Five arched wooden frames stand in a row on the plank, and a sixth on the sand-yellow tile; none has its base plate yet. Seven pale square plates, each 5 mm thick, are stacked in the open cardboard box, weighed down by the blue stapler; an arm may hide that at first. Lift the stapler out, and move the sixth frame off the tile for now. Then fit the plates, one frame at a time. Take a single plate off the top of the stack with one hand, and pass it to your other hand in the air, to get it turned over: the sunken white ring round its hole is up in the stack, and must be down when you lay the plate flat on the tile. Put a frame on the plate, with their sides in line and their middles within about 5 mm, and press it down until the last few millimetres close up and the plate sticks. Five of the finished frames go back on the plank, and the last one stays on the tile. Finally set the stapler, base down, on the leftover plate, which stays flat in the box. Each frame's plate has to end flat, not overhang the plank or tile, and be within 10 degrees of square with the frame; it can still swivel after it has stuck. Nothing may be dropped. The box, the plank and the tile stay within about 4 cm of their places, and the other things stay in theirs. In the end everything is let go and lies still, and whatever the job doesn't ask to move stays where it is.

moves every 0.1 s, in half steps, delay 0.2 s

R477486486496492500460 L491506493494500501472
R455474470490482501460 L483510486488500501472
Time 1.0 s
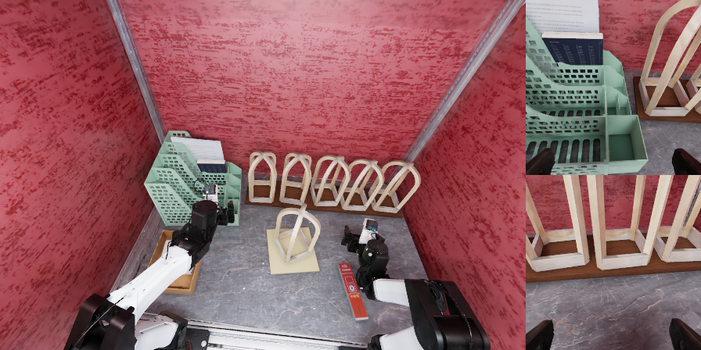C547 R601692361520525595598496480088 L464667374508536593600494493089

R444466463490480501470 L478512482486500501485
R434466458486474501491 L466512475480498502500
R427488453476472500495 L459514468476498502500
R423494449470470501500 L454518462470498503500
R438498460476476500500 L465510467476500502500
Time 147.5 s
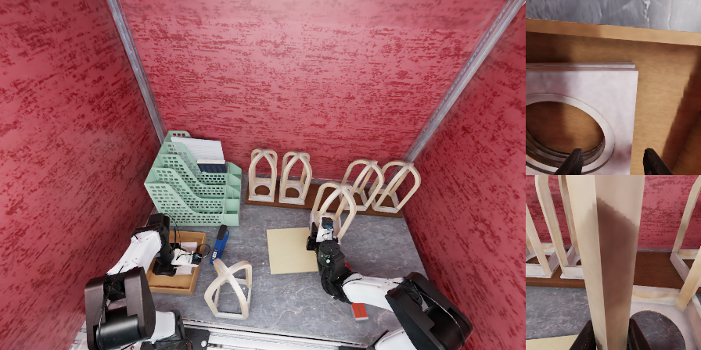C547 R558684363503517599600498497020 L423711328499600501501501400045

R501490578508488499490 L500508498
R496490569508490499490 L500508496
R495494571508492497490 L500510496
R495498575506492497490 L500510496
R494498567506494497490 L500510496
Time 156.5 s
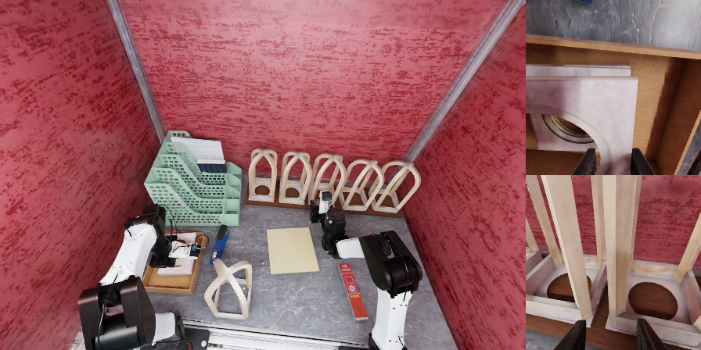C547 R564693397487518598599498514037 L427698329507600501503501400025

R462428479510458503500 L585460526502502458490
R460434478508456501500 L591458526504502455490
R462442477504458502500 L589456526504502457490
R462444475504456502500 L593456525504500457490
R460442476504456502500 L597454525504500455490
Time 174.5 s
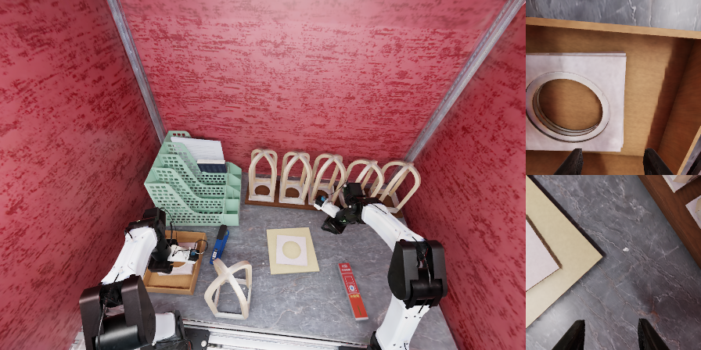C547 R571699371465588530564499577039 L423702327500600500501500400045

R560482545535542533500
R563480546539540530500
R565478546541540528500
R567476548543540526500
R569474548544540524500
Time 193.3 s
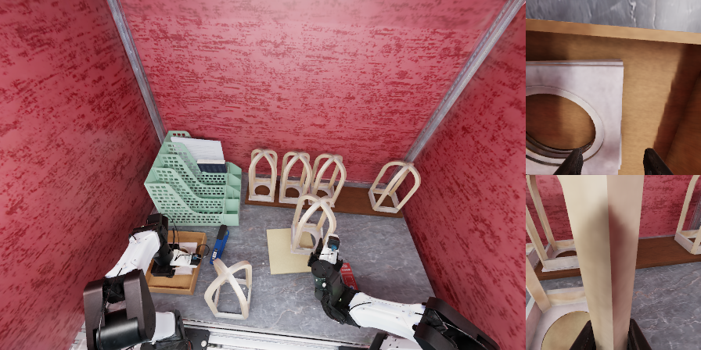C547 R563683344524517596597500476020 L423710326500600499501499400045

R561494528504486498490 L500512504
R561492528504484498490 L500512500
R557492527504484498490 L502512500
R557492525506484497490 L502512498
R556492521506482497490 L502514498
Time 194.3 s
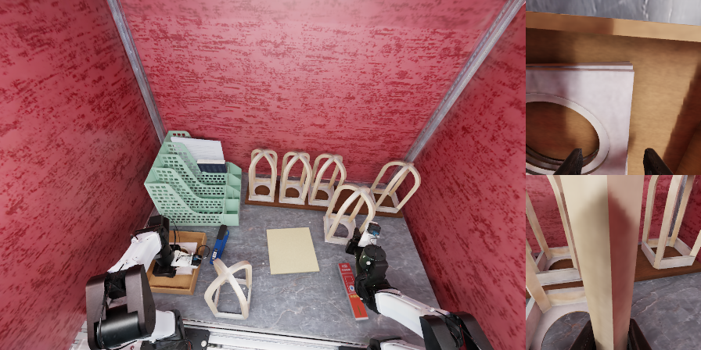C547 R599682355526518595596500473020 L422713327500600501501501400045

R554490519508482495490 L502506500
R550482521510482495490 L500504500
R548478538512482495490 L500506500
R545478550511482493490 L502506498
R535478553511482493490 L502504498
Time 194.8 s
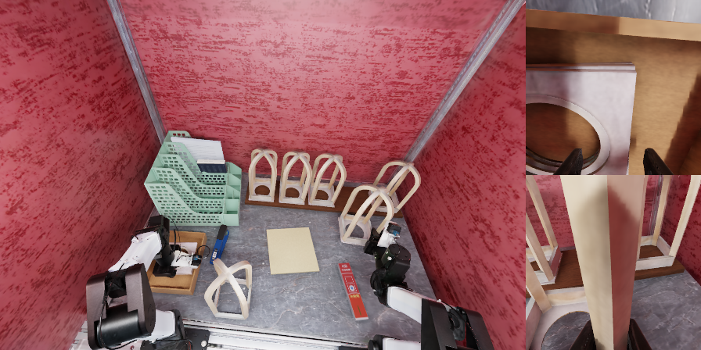C547 R616684356526520594596501473020 L422713328500600501501501400045

R526480564511484491490 L500504500
R515482575509484491490
R509486570509486491490 L500502502
R505488572509490493490 L500504500
R501494576507492493490 L500504500
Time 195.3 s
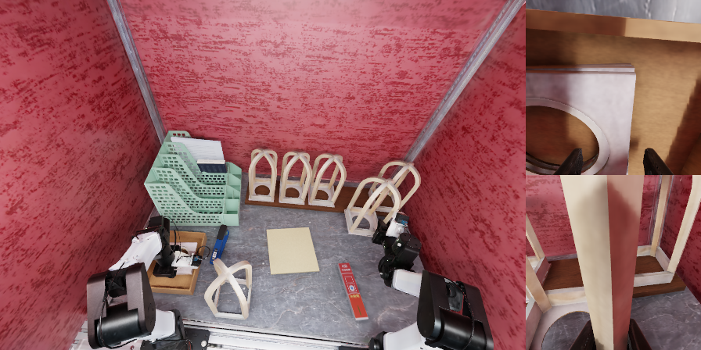C547 R625684367523519596597502477020 L422714328500600500501500400045

R498496568505492493490 L502504500
R499496572505494493490 L500504500
R493502577504494496490
R492510569502494496490
R494518569 L500502500
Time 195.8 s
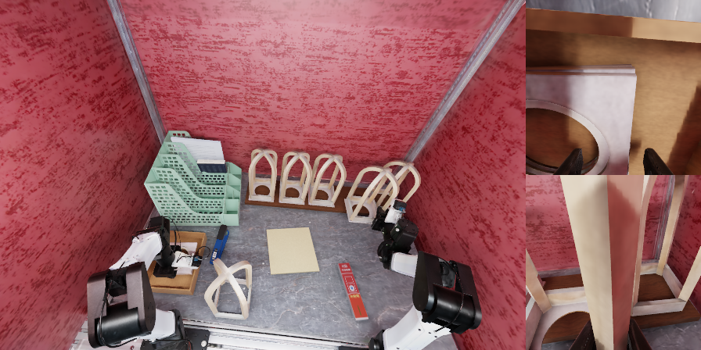C547 R628682381521516597598501479020 L422715327500600500501500400045

R496520563 L500504500
R498518564
R494516545
R491518537
R491520533
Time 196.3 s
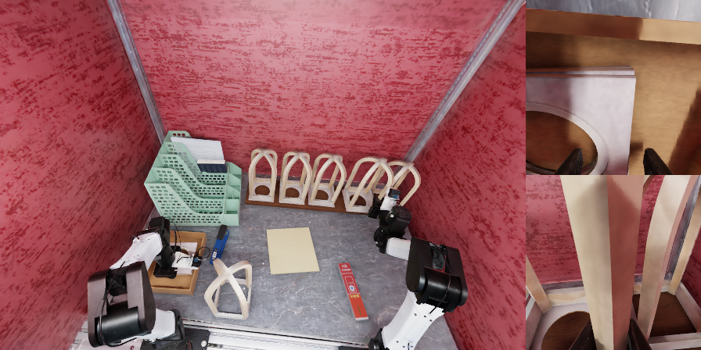C547 R629682394520515597598501480020 L422715327500600500501500400045

R493520537
R491518535
R491516529
R490516527
R490516525
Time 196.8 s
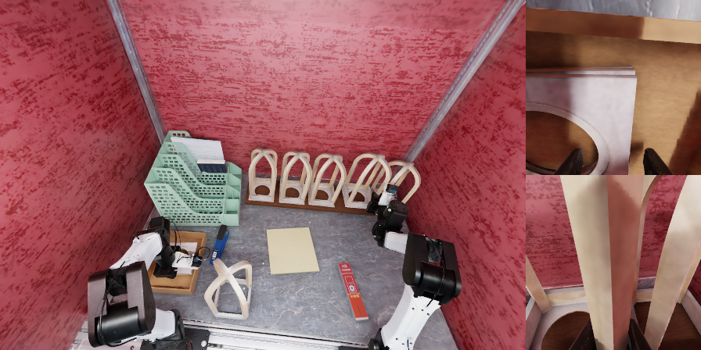C547 R629682400520515597598500480020 L422715327500600500501500400045

R490518525
R490518523
R488518517
R487516513
R487516509
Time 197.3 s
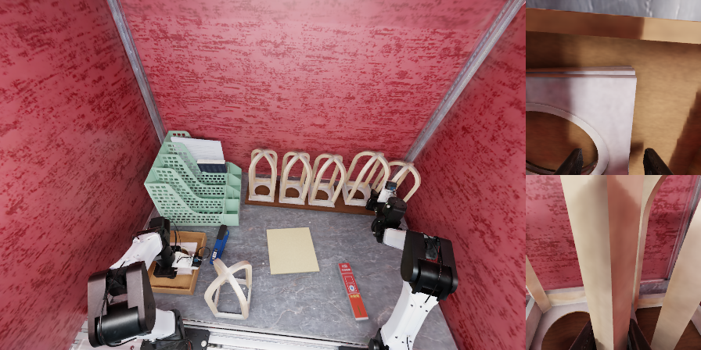C547 R630683403520515597598500480020 L422715327500600500501500400045

R489514509
R489514509
R487514509
R489512507
R492502505
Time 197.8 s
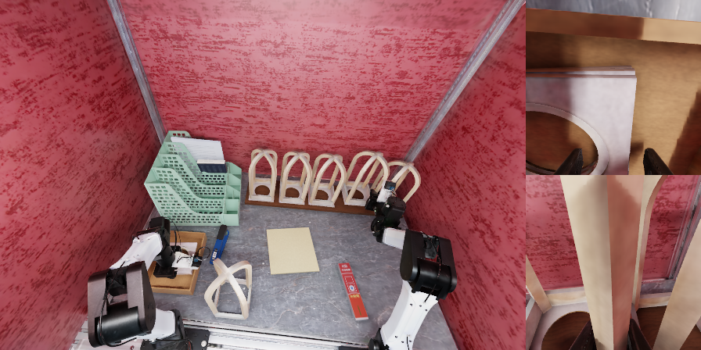C547 R630684404520516597598500480020 L422715327500600500501500400045

R498490502
R500484502506500497490
R502486502
R500492500
R500494500
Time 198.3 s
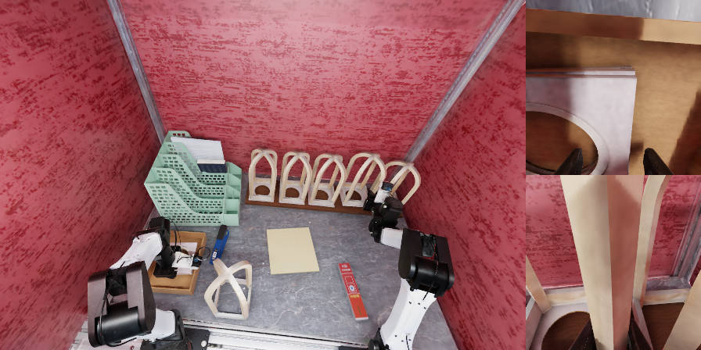C547 R628686405519517597598500481020 L422715327500600500501500400045

hold
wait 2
R500512500
R500522500
R500528500
R500536498
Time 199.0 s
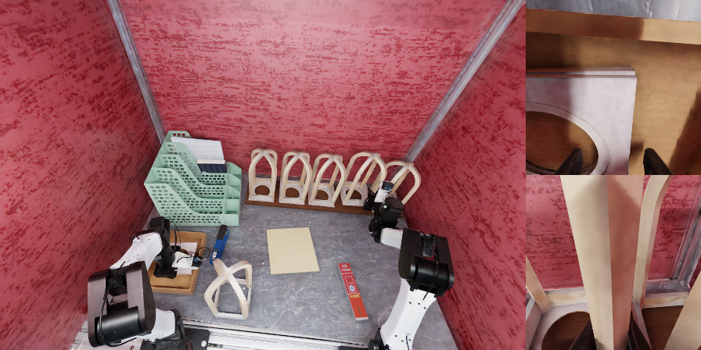C547 R628685405519515597598500481020 L422715327500600500501500400045

R500536498
R500536496
R500534496
R499536494
R499536494
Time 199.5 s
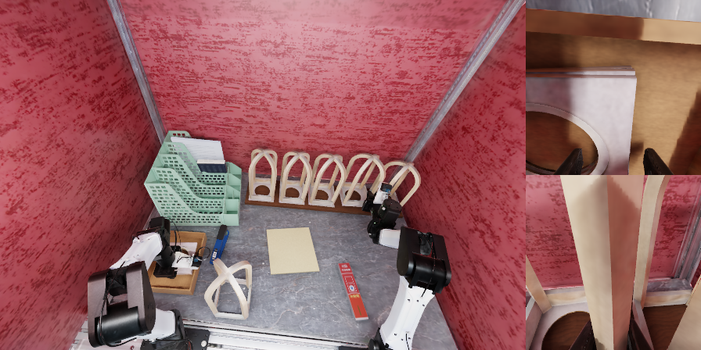C547 R628688405519514597598500481020 L422715327500600500501500400045

R499532494
R499528492
R499524492
R499524492
R499524492
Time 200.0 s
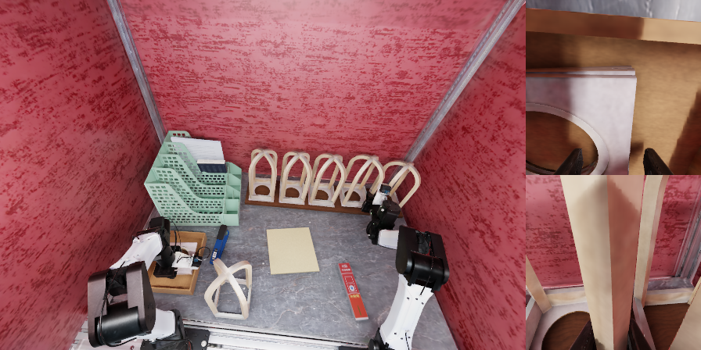C547 R628689406519513597598500481020 L422715327500600500501500400045

R499524492
R499524492
R499516494
R500506498
hold
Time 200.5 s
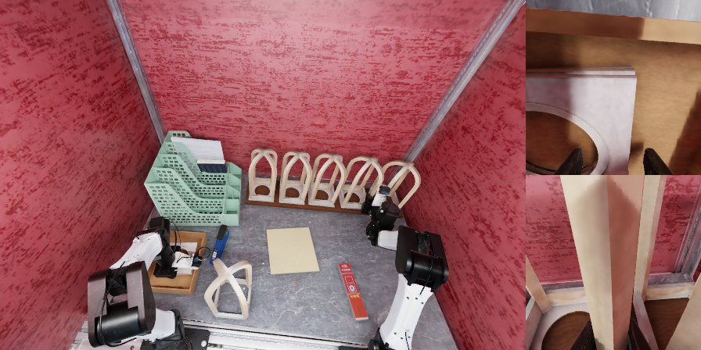C547 R628692405519515597598500481020 L422715327500600500501500400045

hold
R500502500500500500531 L500500500500502500460
R500502500500500500531 L500500500500502500460
R500504500500500500525 L500500500500500500476
R500516498 L500500500498500500476
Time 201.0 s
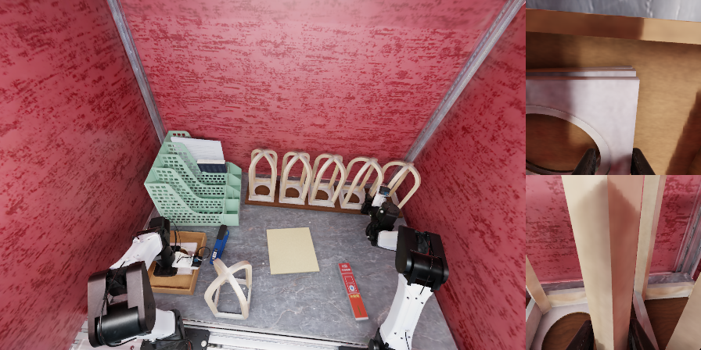C547 R628691405519513597598500481037 L422715328500600500500500400025

R500520498492500503500 L500500500498500500476
R500520498492500503500
R500520498492500503500
R500518498492500501500
R500516496494500501500 L500494500
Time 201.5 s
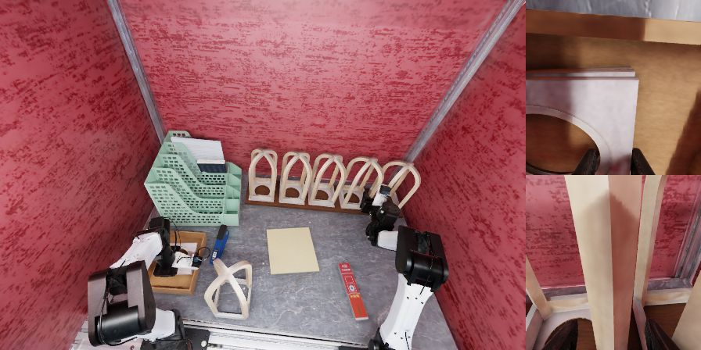C547 R628690405519512598598500481050 L422716327500600500500500400025

R499510492 L500490500
R499506484 L500468496
R496502474 L499446492
R494490458500502500500 L499424492
R491468447504504500500 L501410490
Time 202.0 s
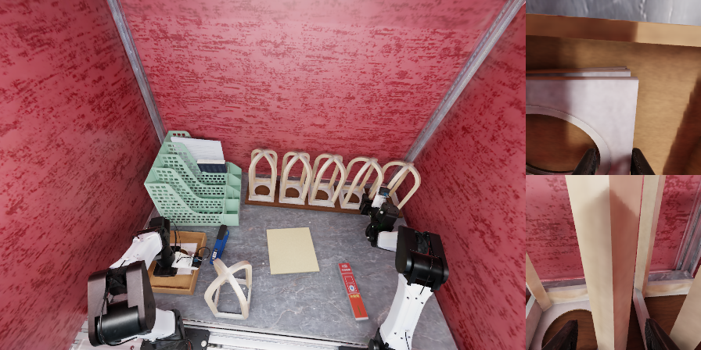C547 R628694404519516597598500481050 L423714327500600499500499400025

R475436444512496497500 L524412496503500490490
R459410448520486494500 L546420500500500478490
R454408462522482494500 L553438503498500474490
R440416478522470494500 L569450510497500466490
R427422491520462496500 L582460516496498460490
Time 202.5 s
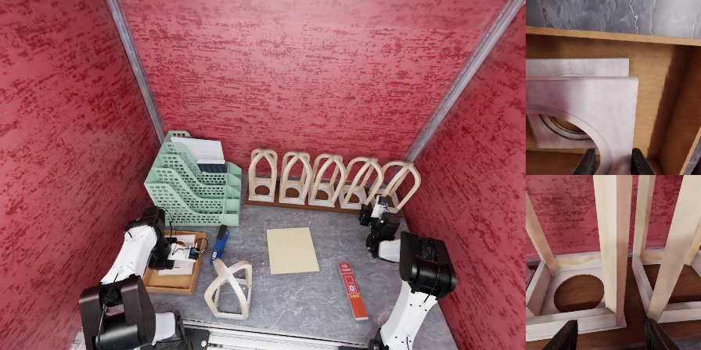C547 R624696392518522596598501481050 L425700328504600501500501400025

R423430495518460496500 L582466520496498460490
R417430494518456494500 L587462524498496458490
R413428492518454494500 L591458524500496456490
R417432490518454494500 L591458524500496458490
R414432488516454495500 L594458521500496456490
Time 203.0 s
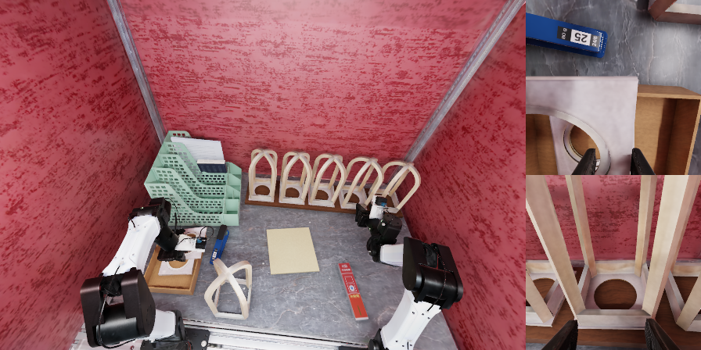C547 R614690390500518598600502499050 L437693332525597500498500400025

R414436486516454497500 L596456521500496456490
R414440484514454497500 L596454521502496456490
R414444482512454497500 L598452521502496456490
R414446482512454497500 L600450521502496454490
R416444482512454497500 L599450525504496453490
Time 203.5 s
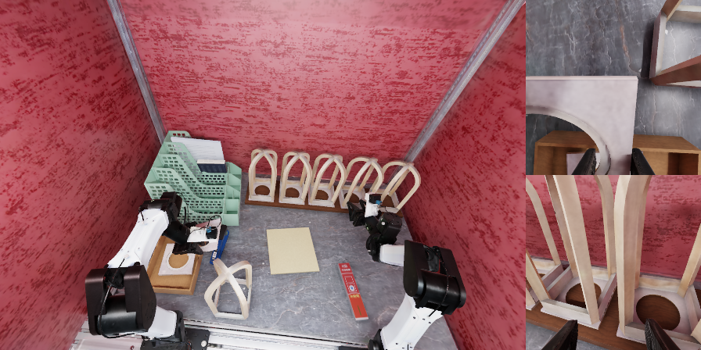C547 R601684389477513596597502523050 L453688336546589499498500400025

R416440482512452497500 L601448529504496453490
R416434484514452497500 L601446531505496451490
R418430486516454497500 L598446533506498453490
R416430484516454499500 L598444533505498451490
R416432480514452499500 L598444533505500451490
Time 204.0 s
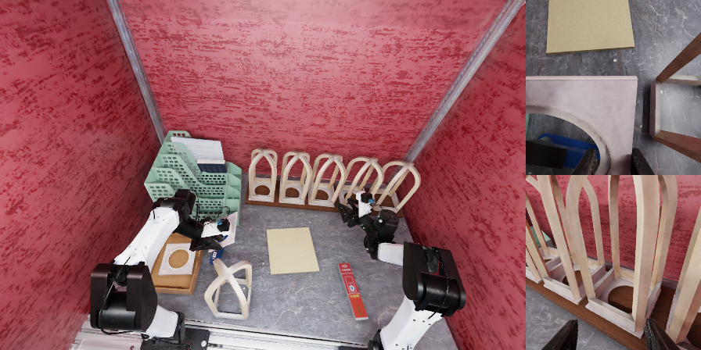C547 R587681387454511588589503546050 L471682338566575498498499400025

R422434479514456499500 L591444532506500453490
R420434479514454499500 L593442531503500451490
R418434478514452501500 L593442531501500450490
R424438479514456501500 L587448528499502452490
R424442477512454501500 L587448528499504450490
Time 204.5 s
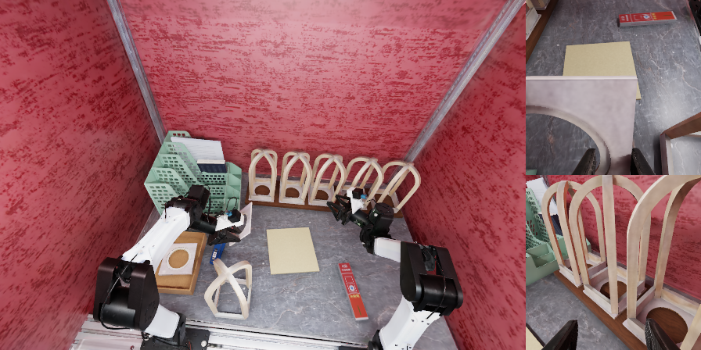C547 R573675385434508574575503566050 L487675342582557498497501400025

R421452475508454501500 L587444532501504450490
R430460478506456501500 L581446529501506452490
R427466477504454502500 L583440532503506451490
R426474477500454502500 L584434534503508449490
R432478478498458502500 L577436531504508453490
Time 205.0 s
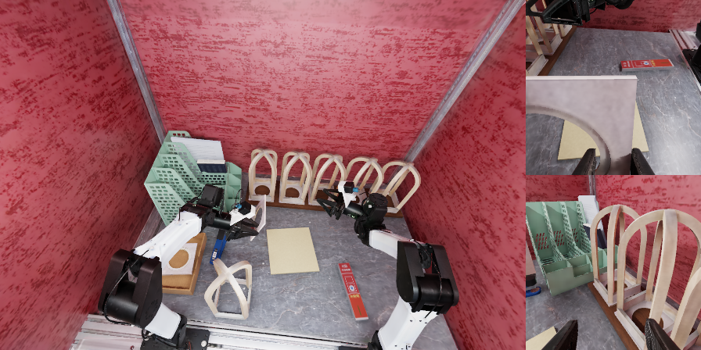C547 R560665383417502556556498583050 L502670346593536496496497400025

R429474476498456504500 L577430531505508451490
R436474478498458504500 L571426527508508453490
R442476479498462504500 L567426524510508455490
R454480482498470502500 L550428515513506463490
R462480481498472502500 L529436505513504473490
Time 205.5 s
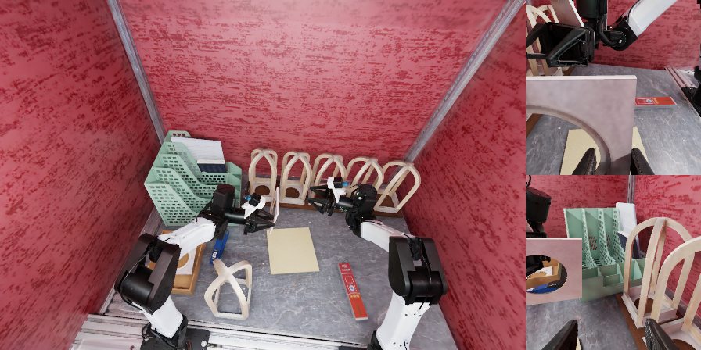C547 R547661381406500534534497594050 L516666352599513492493492401025

R466480485500474502500 L512444497514502481490
R469482487498476502500 L506456495515502485490
R471484487500478500500 L505468493513502489490
R475484488500482500500 L503476494511502491490
R477484490502484500500 L503482494509502493490
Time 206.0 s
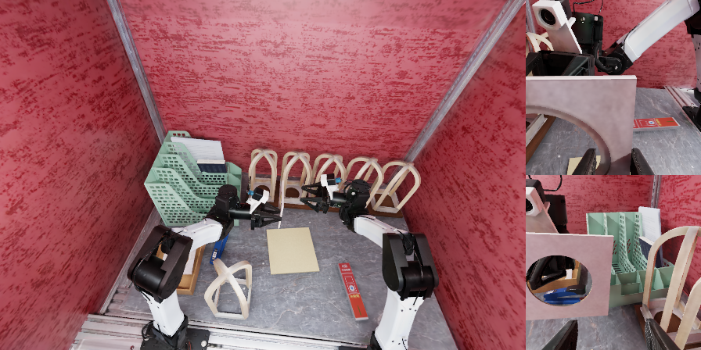C547 R540659379402499521521499598050 L521660354600502491491494401025

R477488490500484502500 L504486496508502495490
R477492492498484502500 L504492496506500497490
R481492492498486500500 L502496498
R487488493500488500500
R493484493502492500500
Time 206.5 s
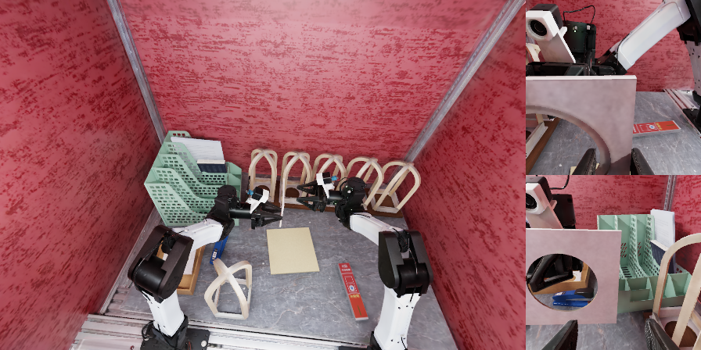C547 R536658378401499514514499599050 L521658353600500490490498401024

R495488494502494500500
R495492494
R495492494
R496494496
R498494498
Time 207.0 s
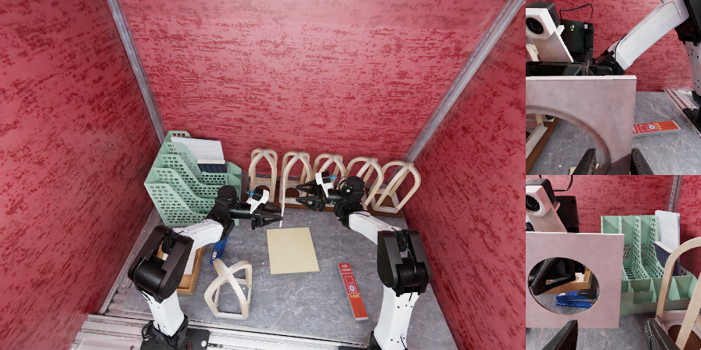C547 R535657378401498511511498599050 L521658353599499490490498401024

hold
hold
hold
hold
R500502500498500500493
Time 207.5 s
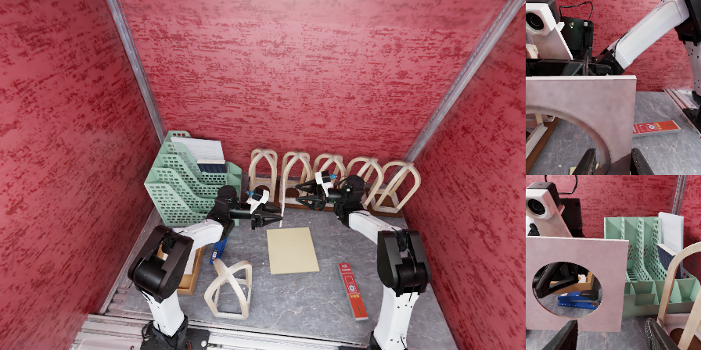C547 R534656377400498509509497600050 L521658353599499490490498401025

R498502500498500500493
R478508502496502500500
R464512505494502499500 L500496500
R454516506494502499500 L500496500
R461516510494506499500 L500496500
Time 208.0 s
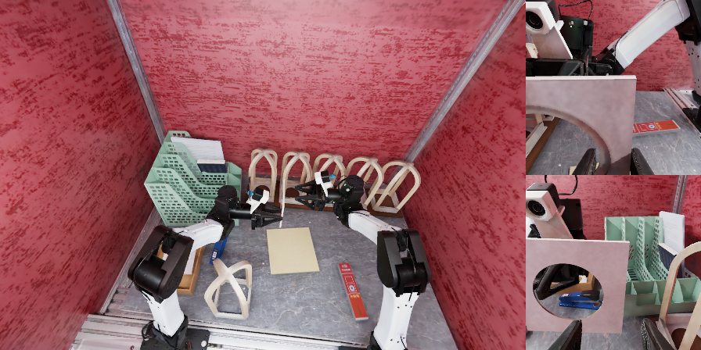C547 R533656377400499508508499600044 L521658353599500490490498401025

R479514514498508500500 L500496500
R485510515500508500500 L500496500
R487506515502508500500 L500496500
R483502514502506500500 L500496500
R481498510504506500500 L500496500
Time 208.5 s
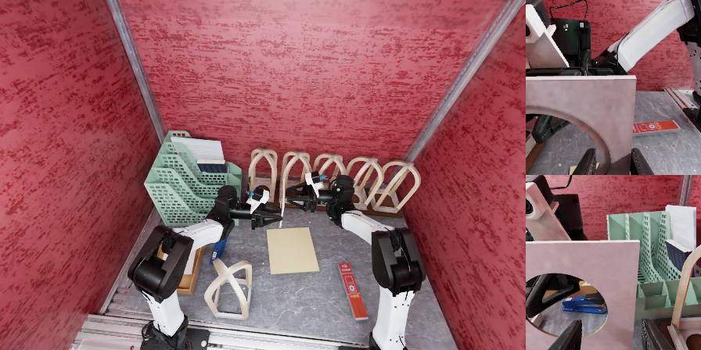C547 R526658377400499507507504600044 L521658353600500490490498401025

R481500512504506500500
R483504512504506500500
R487504511504506500500
R493504511504506500500
R497502510504506500500
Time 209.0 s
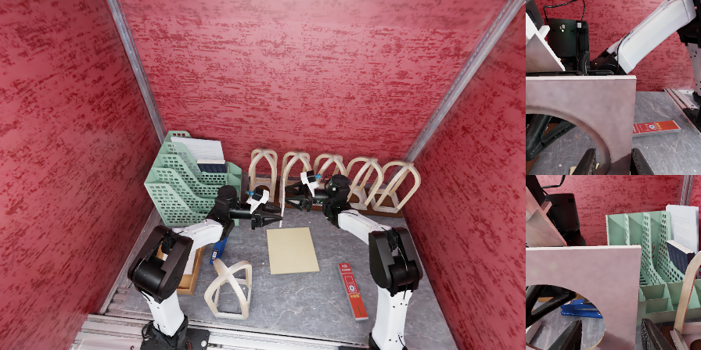C547 R522658377400499508508504600044 L521658353600500490490498401024

R501500510506504499500
R501500510506504499500
R501502508506504499500
R501502508506504499500
R501504506
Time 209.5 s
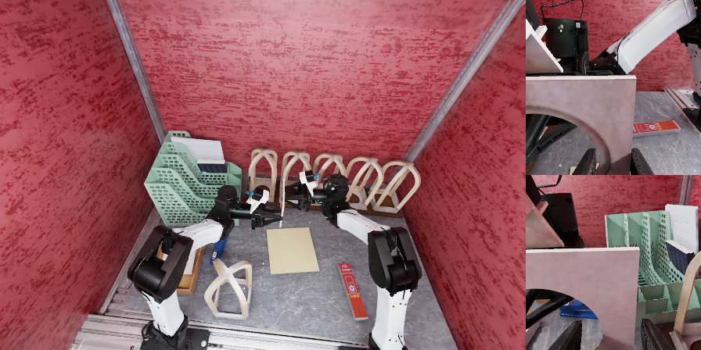C547 R522658377400500508508504600044 L521658353600500490490498401024

R500502504
hold
hold
hold
hold
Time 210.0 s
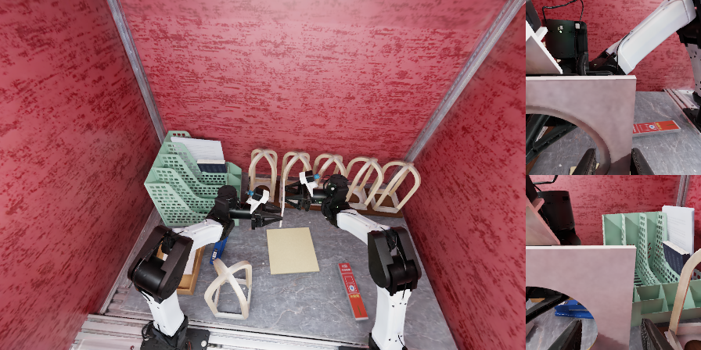C547 R522659378400500510510502600044 L521658353600500490490498401025

hold
R500500498498500500460
R500500500498500500460
R500500500498500500474
R500500500500500500475
R500500500500500500475
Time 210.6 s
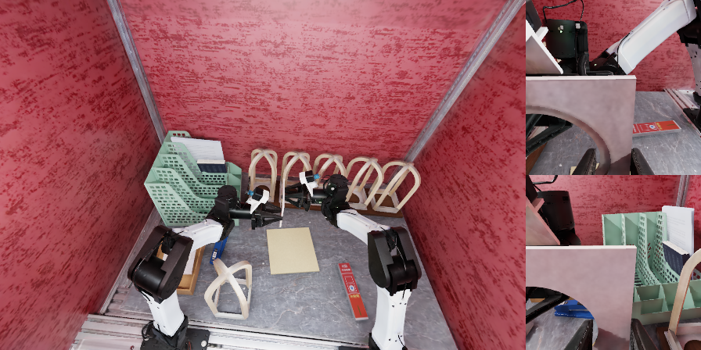C547 R522659378400500510510502599027 L521658353600500490490498400025

hold
hold
hold
hold
L500498500502500500522
L500498500502500500522
L500498500502500500519
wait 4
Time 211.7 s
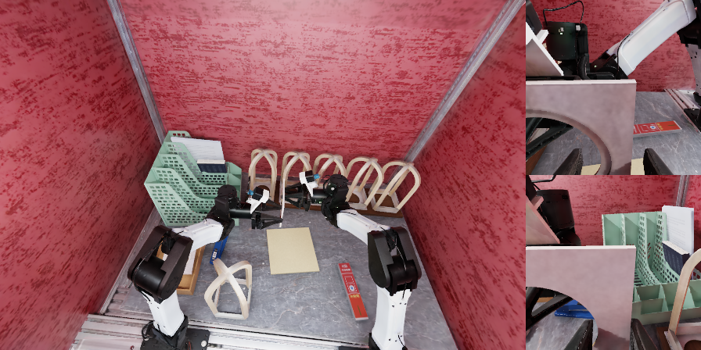C547 R522659378400500510510502599027 L521657353600499490490499400045

hold
R522504496499500492490 L482504500
R541506492499500486490 L466504501
R543506488498498474490 L443514491499498510500
R537488484499498468490 L422530483500496520500
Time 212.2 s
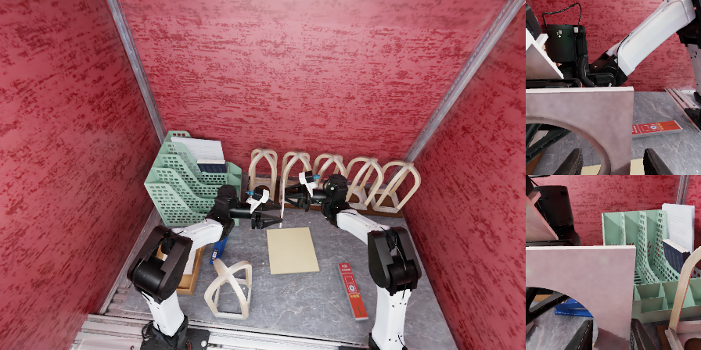C547 R522661378401502510510503599026 L521657353600499490490500400045

R526472475503494468490 L421540473498498524500
R519480466501494464490 L424556463495498533500
R521500462496494458490 L425576455492498541500
R519510462492496461490 L436576456490498539500
R517526462488496459490 L429572454492496541500
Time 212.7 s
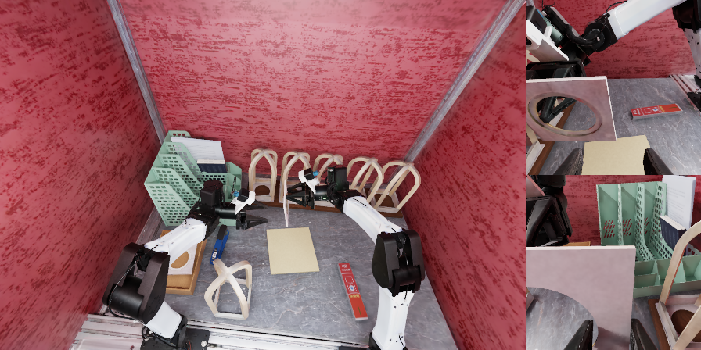C547 R526661380403521511511501599026 L507657351599510496495506400045

R515550464482496458490 L423572451490496545500
R511552469480496462490 L428564457492496541500
R511546469482494461490 L426562459492498541500
R511538469484494459490 L422562457490500543500
R509530471486496463490 L426554465490500539500
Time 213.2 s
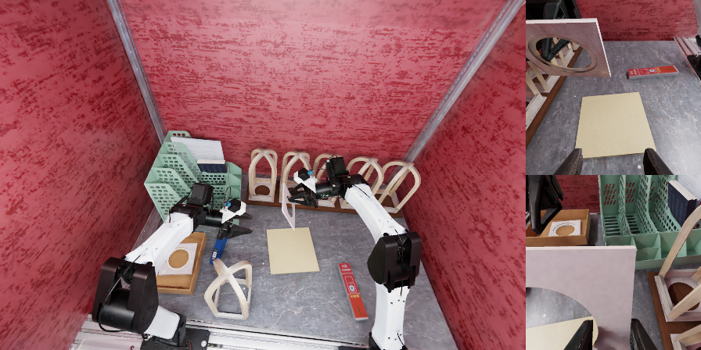C547 R528663377411545510510499599026 L494666346594534501499505400045

R511534469486496461490 L423552467490502541500
R513542467484496459490 L421554467488502543500
R512538473486496463490 L425550471488502539500
R513544473486496463490 L423554471486502540500
R515546470486498461490 L419558469484502542500
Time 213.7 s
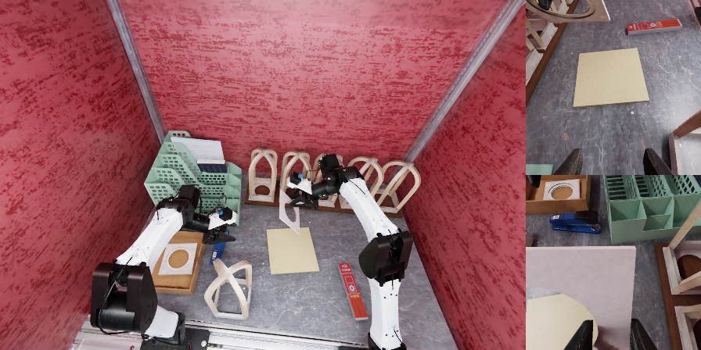C547 R529668375425565507508500600026 L480673343583556504500507400045

R513542473489498465490 L425552473483502538500
R514544475488498463490 L423554471484502540500
R514548475490498461490 L421554469484502540500
R514546477490498463490 L425552469483500536500
R515554472490500461490 L422552465483500538500
